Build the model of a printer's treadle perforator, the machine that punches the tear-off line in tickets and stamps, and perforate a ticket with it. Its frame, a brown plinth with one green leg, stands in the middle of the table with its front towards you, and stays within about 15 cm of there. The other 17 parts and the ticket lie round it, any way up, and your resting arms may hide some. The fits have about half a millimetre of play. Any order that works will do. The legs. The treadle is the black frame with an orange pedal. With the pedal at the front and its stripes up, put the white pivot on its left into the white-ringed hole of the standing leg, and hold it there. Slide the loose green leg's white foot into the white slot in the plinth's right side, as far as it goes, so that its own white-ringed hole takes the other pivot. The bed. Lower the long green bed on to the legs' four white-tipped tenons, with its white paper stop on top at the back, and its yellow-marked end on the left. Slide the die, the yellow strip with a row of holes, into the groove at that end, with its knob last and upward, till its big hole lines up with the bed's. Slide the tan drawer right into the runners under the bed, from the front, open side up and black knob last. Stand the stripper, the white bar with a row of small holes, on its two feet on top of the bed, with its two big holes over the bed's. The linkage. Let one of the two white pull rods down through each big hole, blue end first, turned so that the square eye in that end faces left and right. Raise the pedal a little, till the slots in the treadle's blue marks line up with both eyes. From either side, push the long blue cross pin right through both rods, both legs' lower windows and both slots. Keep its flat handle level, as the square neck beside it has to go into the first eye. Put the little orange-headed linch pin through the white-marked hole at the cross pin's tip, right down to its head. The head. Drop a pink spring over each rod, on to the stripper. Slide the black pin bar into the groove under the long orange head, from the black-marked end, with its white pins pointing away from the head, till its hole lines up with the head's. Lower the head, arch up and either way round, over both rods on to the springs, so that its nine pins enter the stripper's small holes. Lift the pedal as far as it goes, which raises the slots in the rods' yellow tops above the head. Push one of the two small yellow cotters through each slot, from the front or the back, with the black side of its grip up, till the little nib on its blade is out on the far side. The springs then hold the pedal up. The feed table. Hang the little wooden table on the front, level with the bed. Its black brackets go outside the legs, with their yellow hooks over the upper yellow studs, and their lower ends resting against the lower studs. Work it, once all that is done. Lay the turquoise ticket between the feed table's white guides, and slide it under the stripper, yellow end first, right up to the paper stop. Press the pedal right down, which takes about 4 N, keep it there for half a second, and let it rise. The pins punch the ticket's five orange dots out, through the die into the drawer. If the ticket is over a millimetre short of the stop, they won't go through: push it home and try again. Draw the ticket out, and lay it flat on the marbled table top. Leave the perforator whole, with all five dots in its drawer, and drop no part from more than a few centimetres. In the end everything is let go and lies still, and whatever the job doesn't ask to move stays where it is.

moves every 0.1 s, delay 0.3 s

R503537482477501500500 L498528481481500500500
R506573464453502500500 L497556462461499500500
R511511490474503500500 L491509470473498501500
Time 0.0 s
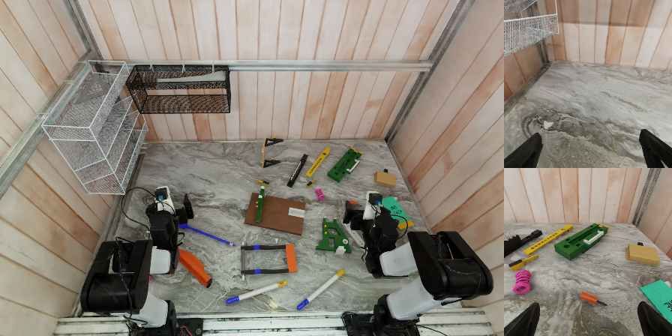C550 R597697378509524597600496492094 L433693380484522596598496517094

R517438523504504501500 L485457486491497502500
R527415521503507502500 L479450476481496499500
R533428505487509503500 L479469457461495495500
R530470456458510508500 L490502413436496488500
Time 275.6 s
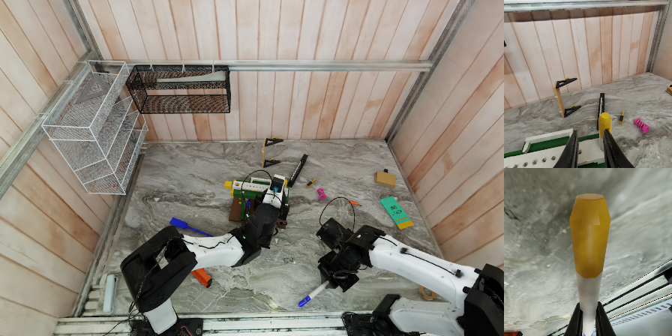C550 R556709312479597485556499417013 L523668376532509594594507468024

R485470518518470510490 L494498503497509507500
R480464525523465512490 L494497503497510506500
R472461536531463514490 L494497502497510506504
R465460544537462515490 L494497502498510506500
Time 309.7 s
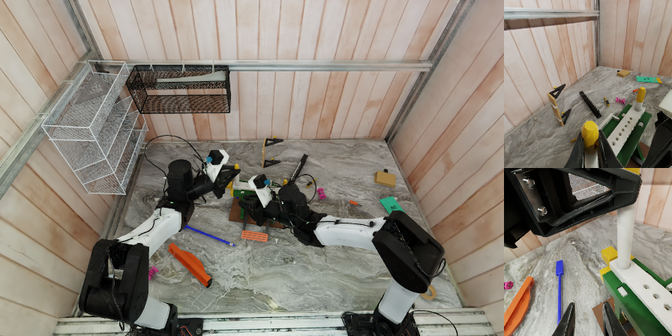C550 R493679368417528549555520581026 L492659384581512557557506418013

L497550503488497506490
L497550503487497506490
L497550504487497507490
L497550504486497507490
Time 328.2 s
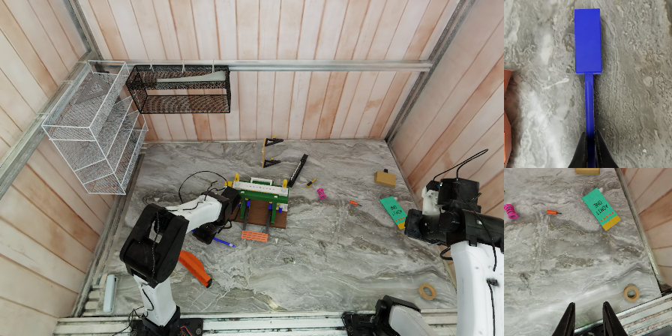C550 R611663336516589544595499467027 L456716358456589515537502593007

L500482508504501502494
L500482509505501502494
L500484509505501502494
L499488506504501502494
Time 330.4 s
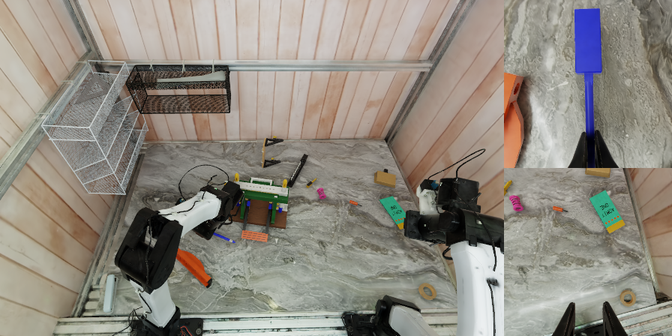C550 R609662337511588546599496484027 L458708358455587519541501591007

R457478519509447496506 L518450457491548500494
R456477515510447496500 L519453455493551499494
R455478512511448497500 L515467454491552499494
R454480510511448498500 L512482454489553502494
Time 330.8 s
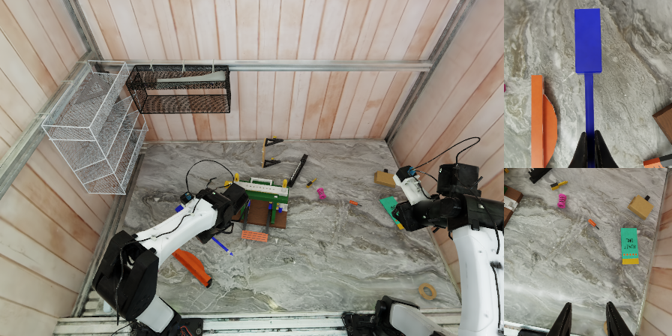C550 R600657345492586551594489533033 L463692350462588529569506572007

R452482508513448499505 L515496464490554504494
R451482507514449500505 L522503474492555503494
R450484505515450501506 L535502490498554500494
R449484505516451502500 L547499503503554497494
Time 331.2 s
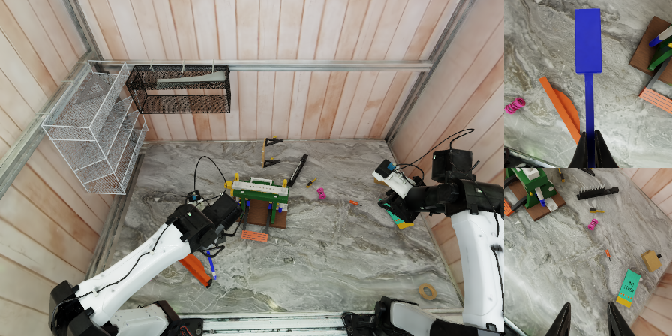C550 R589651351471581551567479571036 L467677337483589543596505529007

R450489504514457504505 L558494517510554495494
R451492505512462505500 L564490525514553493494
R452495504509469507500 L567485531518552493494
R454495505508473509500 L569481535521551494494
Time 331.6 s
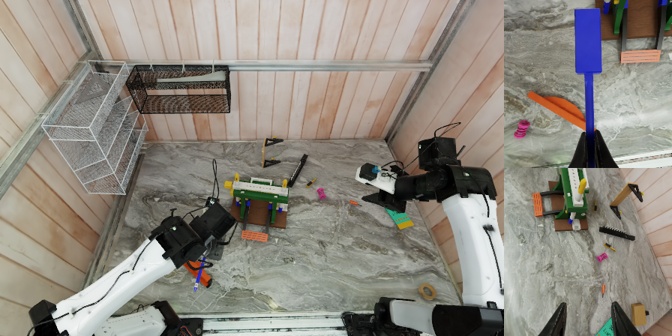C550 R576648355450575543528467590043 L474676332502590544597508478007

R460497504508477509500 L570478538524549495494
R465498503508480508500 L571472541527547495494
R471501501506483507505 L567470540526543495494
R474505499504486506505 L564468539525539494494
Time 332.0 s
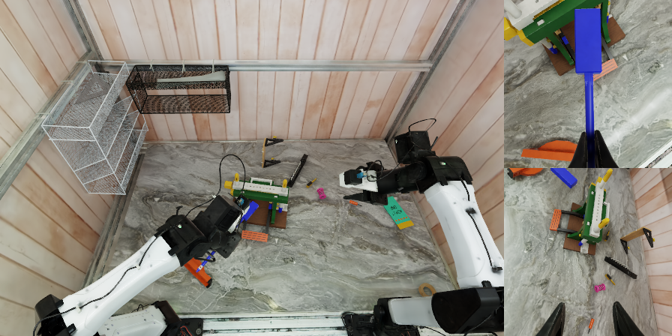C550 R563649358437570532501460592046 L489674339525585547576513436007

R477507499502488505500 L558470534521532492494
R479507499501490505500 L554472530517527490494
R484504499500492505500 L549471526515521488494
R489503497499494504500 L546469525514518487494
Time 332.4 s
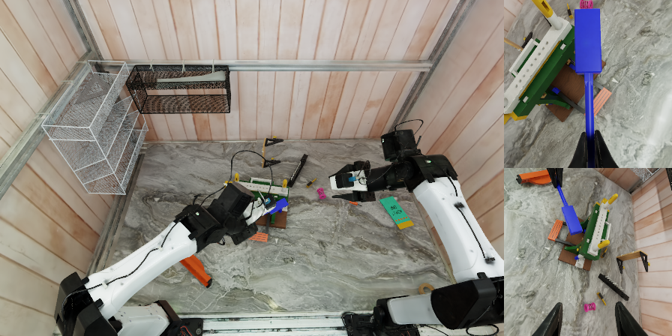C550 R556649359430566528489452587050 L504672348541578547545528415007

R492501496498496504500 L541469522514516487494
R493501495497496504500 L537470520514514487494
R493501494496496503500 L533472518513513488494
R493501494496496503500 L530473517513512489494
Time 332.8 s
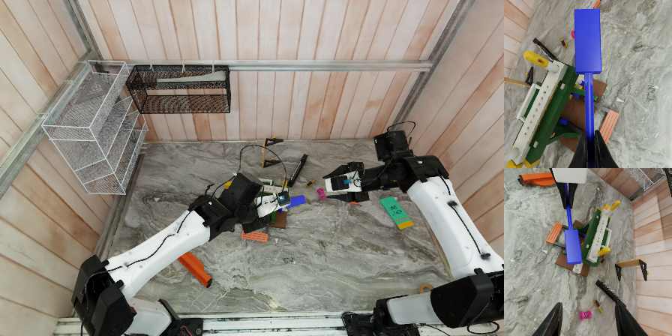C550 R553651360428564526486450585050 L514670354550574545529535411007

R494501495496497503500 L529472517513512489494
R497500495497498502500 L528473517513511489494
R499499496 L524475514511509489494
R500499497 L521477511508507489494
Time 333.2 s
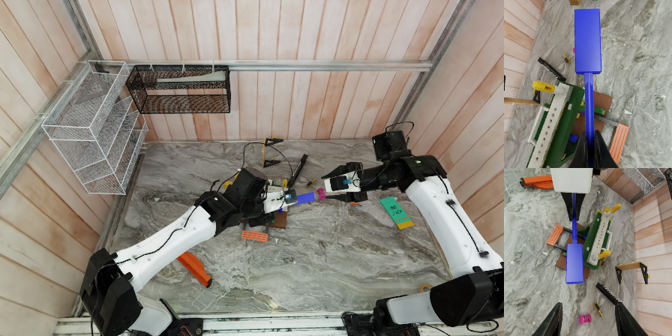C550 R552651360427563524485450585050 L519668357556570545520541411007

L518478509507506490494
L517479509506505490494
L516480509505504490494
R500499502 L516480509505504490494
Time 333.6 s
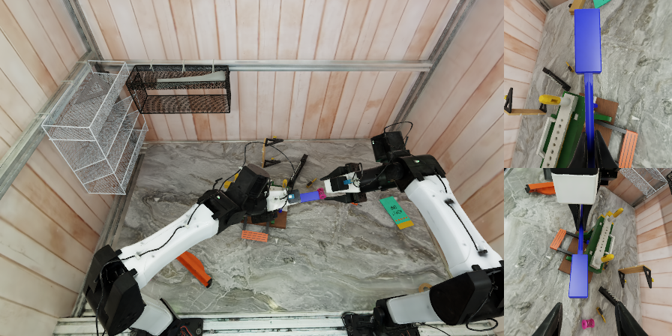C550 R551651359425563521484452586050 L522666358559567545516545412007

R500498502 L514482508505503490494
R500499502 L511484506504502492494
L508488505503501494494
L505492503502500496494
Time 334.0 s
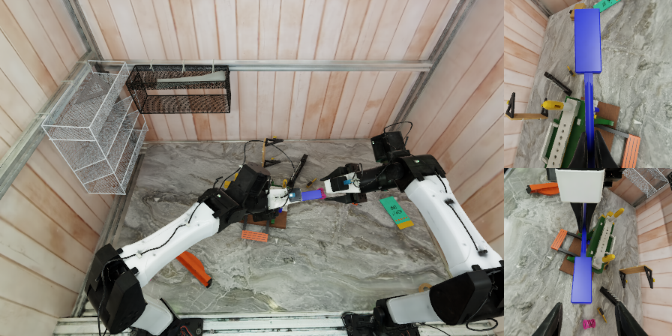C550 R551651358425563521484452586050 L523665359562565545515546413007

L502495503
L500498502
hold
hold
